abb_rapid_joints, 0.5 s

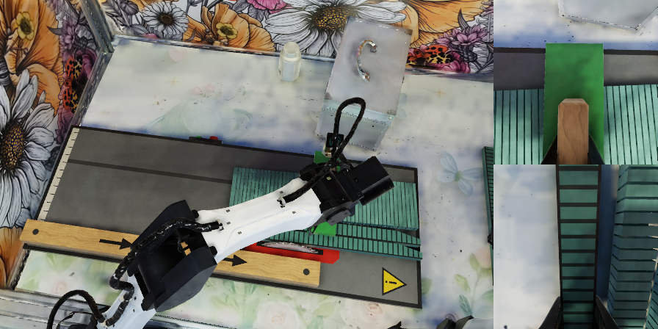R joints -40 93 45 -31 -7 -32, 234 -479 18, 23 -3 -97, -14 -99 0, 27. L joints -60 124 103 -48 -23 -50, 303 -99 105, 51 -10 -86, -12 -99 4, 20. Camera -37 37 896, 45 3 -89, 3 -100 -2
T_ROB_R: MoveAbsJ [-40.3,92.7,45.4,-31.2,-7.3,-31.9], vmax, fine, tool0;
T_ROB_R: g_MoveTo 26.9;
T_ROB_L: MoveAbsJ [-59.9,124.0,103.5,-48.1,-22.8,-49.7], vmax, fine, tool0;
T_ROB_L: g_MoveTo 19.9;

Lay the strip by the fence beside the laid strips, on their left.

T_ROB_R: MoveAbsJ [-40.8,92.5,45.6,-31.0,-7.4,-31.4], vmax, fine, tool0;
T_ROB_R: g_MoveTo 0.0;
T_ROB_L: MoveAbsJ [-60.2,124.5,101.6,-48.7,-23.7,-50.2], vmax, fine, tool0;
T_ROB_L: g_MoveTo 0.0;
